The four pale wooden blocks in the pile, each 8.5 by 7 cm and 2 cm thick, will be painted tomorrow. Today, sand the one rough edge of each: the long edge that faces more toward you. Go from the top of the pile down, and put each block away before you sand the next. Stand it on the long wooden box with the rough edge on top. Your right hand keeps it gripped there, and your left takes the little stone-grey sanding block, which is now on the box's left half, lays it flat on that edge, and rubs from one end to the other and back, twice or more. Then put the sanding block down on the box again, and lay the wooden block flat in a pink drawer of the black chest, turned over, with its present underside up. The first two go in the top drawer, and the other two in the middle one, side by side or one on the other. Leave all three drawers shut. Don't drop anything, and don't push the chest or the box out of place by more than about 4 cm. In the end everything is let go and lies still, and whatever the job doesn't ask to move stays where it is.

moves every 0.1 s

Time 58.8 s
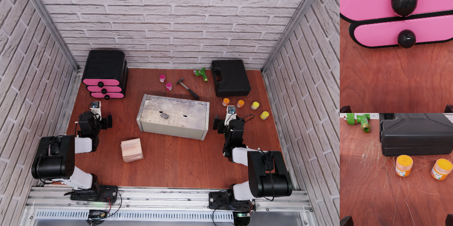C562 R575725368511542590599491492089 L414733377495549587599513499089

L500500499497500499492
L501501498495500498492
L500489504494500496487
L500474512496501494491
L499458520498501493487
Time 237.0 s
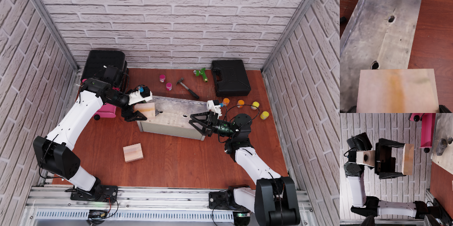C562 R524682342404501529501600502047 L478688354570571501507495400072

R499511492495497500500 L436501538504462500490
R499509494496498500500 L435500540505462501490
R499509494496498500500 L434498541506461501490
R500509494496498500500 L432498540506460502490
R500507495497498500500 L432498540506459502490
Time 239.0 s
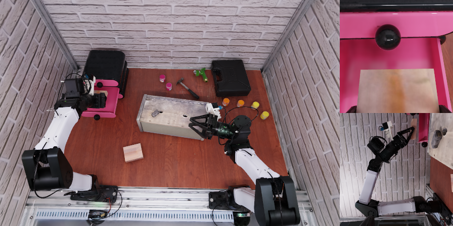C562 R524685340404502526501600498047 L417705383507575566600497492072

L490493509505496503490
L493495506504497502490
L495497504
L498499502
hold
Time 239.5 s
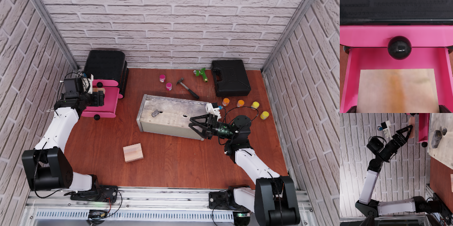C562 R524685340404502526501600498047 L414704385503572569600500495072

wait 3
L501502501500501500490
L501504504502501500490
L501512506
L501519507
L501525507
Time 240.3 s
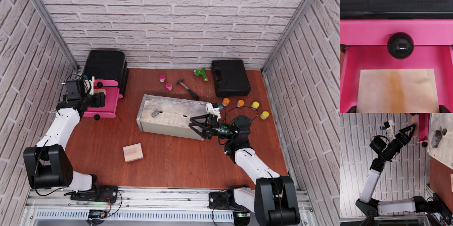C562 R524685340404502526501600498047 L414708386503572569600500495072

L501527507
L501524508
L501520510502502500490
L501512513
L502507514
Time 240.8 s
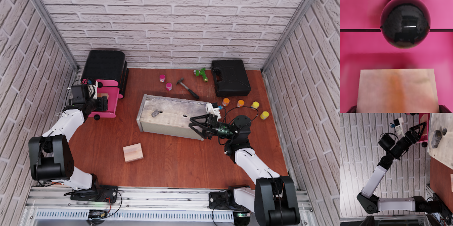C562 R524685340404502526501600498047 L414719388503573568600500495072

L502505513
L503504513502502500490
L503503511
L503501509501502500490
L504499506
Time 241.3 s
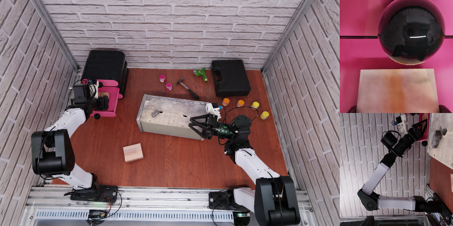C562 R524685340404502526501600498047 L414722391504572569600500495072

L504499504
L504499503
L503499503
L503499503
L502499502
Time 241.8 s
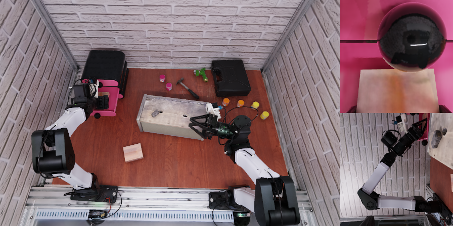C562 R524685340404502526501600498047 L414722392504572569600500495072

L502499500
hold
hold
hold
L501499500500500500514
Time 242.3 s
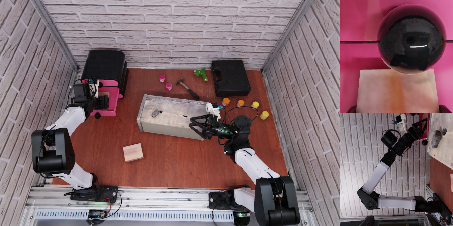C562 R524685340404502526501600498047 L414722392504572569600500495073

L501499500500500500510
L501499500500500500508
L501502498
L501503497
L501503497
R500500500508500497500 L500502495497500499500
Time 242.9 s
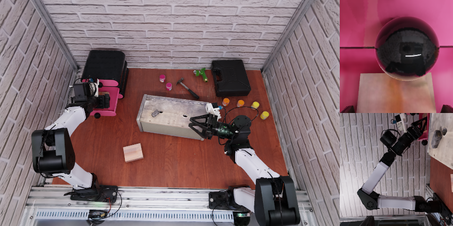C562 R524685340404502526501600499047 L415721393504572570600500494082

R499500500517500495500 L500501494496500499500
R499500500531501492500 L500493492496500499500
R499499499542500490500 L500484493496500499500
R499500498549500488505 L500469494
R499500498554501487505 L501458494
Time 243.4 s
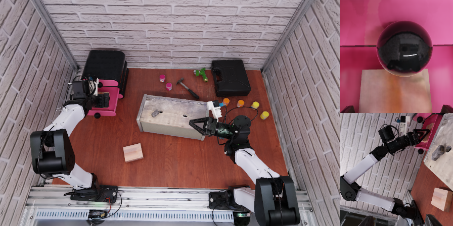C562 R524685340404502527512592537051 L415717392504574567600500494082

R499500497556501486505 L503454490499502500500
R499499498557501486500 L505457486499504500500
R499497498557501486500 L514471469497513500500
R499497498557501486500 L522483455496521501500
R498497497557501486500 L531494439495529501500
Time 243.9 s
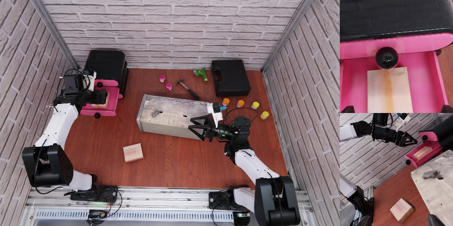C562 R524686339404502527525547585054 L419701385511572568598501482082

R498498497557501486500 L538503428494534502500
R498498496557500486505 L540511425493537502500
R498498496557500486505 L539513426493537502500
R497498496557500486500 L538523430494537502500
R497498496556500486500 L537532431495537502500
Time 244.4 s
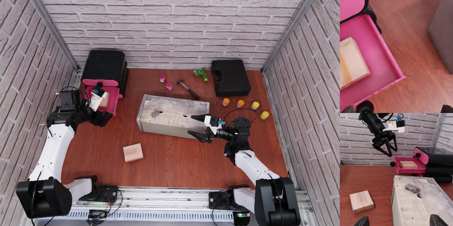C562 R524686337404501528527486595058 L430700362532575558585505448082

R497498496556500486500 L536543432494538502505
R497499496556501486500 L536546434495538502505
R497500496555501486500 L535545436495538502500
R497500496554501486500 L534544437495537502500
R498499497554500487500 L530539442495535501500
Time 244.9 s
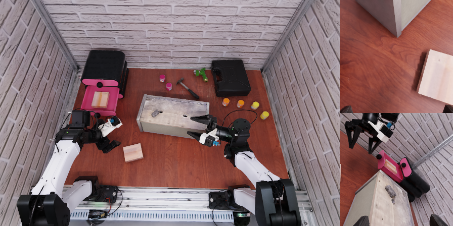C562 R523687335404500527518425564058 L442717338549580535554504416086

R498500497553500487500 L527537445495533501500
R498501496549500488500 L521528456495525499500
R497501496546500488500 L516521465494518499500
R497501497533500491500 L510511478495510498500
R497500497522500494500 L506507484496505498500
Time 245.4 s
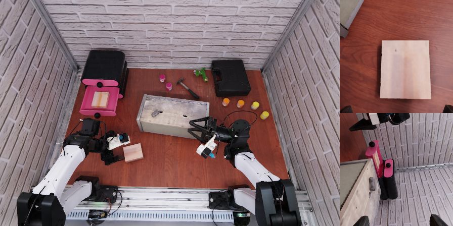C562 R523688334404500526502400508058 L449727325554582517526503403086

R498500498510501497500 L503505487495502497500
R498500498504501499500 L503505487495501497500
R498501498 L503504488495501497500
R498500498 L503504488495501497500
L502503490496501498500
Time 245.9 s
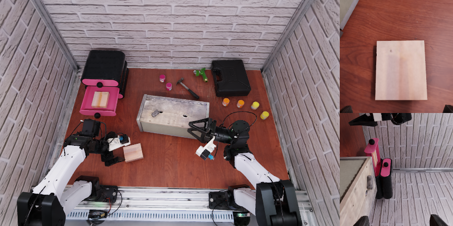C562 R522688334404500527500400500058 L449728323555582515524501403086

L502502493497501498500
L501501496
R500502501 L500501498
R500502500
hold
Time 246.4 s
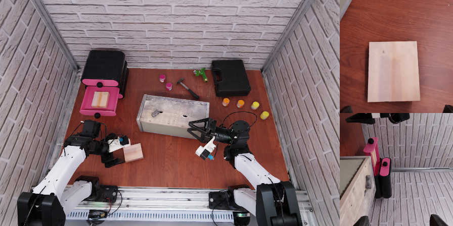C562 R522688334404499527501400500058 L450728322557581513523499403086

hold
hold
hold
hold
L503502506502498501500
